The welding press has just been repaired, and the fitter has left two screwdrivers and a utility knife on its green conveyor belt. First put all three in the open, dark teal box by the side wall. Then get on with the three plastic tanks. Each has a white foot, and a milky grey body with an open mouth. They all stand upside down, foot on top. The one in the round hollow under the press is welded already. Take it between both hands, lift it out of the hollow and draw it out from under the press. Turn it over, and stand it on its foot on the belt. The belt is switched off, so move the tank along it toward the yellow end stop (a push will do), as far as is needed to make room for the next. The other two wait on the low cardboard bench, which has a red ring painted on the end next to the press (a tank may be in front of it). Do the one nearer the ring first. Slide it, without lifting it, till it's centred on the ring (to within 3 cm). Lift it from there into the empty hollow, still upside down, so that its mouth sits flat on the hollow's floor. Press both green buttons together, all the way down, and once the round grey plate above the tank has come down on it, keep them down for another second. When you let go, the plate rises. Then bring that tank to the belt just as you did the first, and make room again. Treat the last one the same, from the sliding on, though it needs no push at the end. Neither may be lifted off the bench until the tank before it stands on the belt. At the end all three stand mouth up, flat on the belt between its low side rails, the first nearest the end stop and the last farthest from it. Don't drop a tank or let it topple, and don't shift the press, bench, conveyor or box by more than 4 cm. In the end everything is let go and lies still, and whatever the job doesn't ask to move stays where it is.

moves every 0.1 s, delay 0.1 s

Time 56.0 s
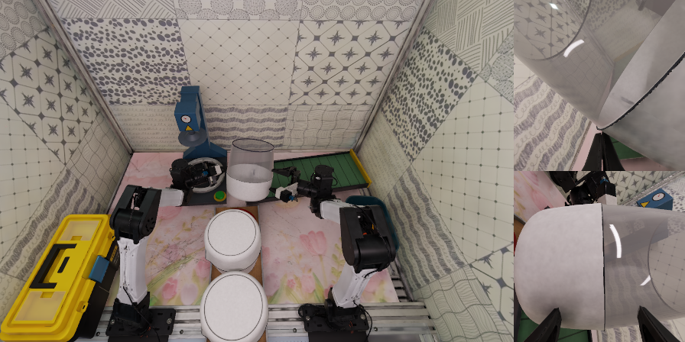C550 R520674387408510539509411545074 L480681407592499540532563429003

R497481520547514490500 L573494452545535504500
R494477518543512491500 L574494451538535504500
R491475514538509493500 L575497450532535504500
R488473512533507495500 L574499448525536504500
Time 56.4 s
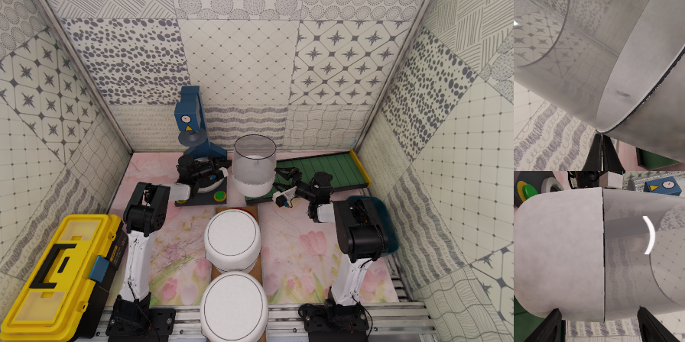C550 R524679395418506556503401515074 L484682416592494539524587456003

R484471510529504496500 L574502447519536503500
R481471508523501498500 L572503446513536503500
R478471506518498499500 L571502446509535502500
R475469502515495501500 L569500445506534502500
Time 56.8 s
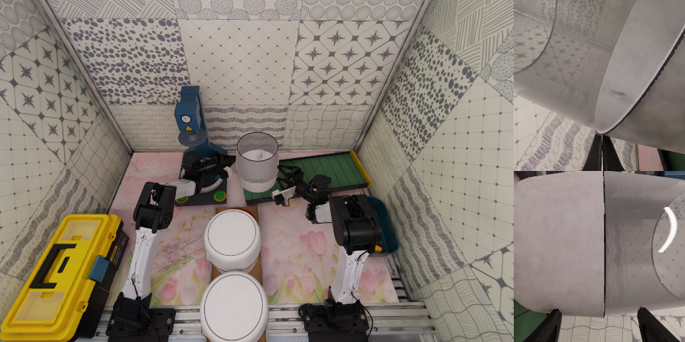C550 R527681402426502568498400501074 L487684423593491535520593470003

R472469498514493501500 L569498444504534501500
R469469493513491501500 L567498441503533502500
R467469490512489501500 L566498439503532502500
R466469488512487502500 L564498436503531502500
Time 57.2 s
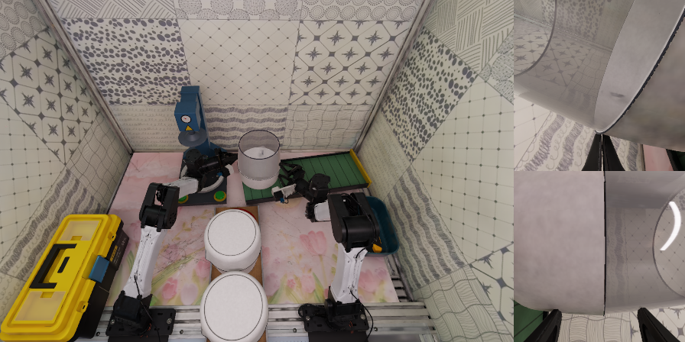C550 R529682406431502572497400500074 L489684426594489532520594472003

R465469487512487502500 L563497435503531502500
R464469485512486501500 L563498435503531502500
R464468484512486501500 L563497434503531502500
R463467484512485501500 L563496434503531502500
